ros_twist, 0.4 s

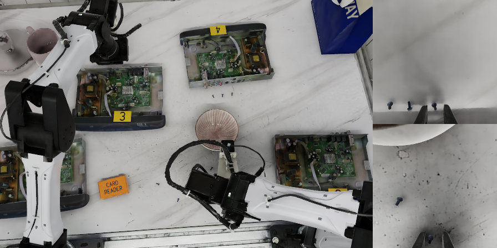R 144 -106 14, 29 -5 -95, -7 -100 3, 18. L 527 172 21, 24 -6 -97, -4 -100 5, 18. Camera 39 -1 833, 32 -2 -95, -7 -100 0

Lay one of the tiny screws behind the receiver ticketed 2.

right_twist: {linear: {x: 0.001, y: 0.002, z: 0.001}, angular: {x: 0.00, y: 0.00, z: 0.00}}
right_gripper: {position: 0.018}
left_twist: {linear: {x: 0.001, y: 0.001, z: 0.001}, angular: {x: 0.00, y: 0.00, z: 0.00}}
left_gripper: {position: 0.018}
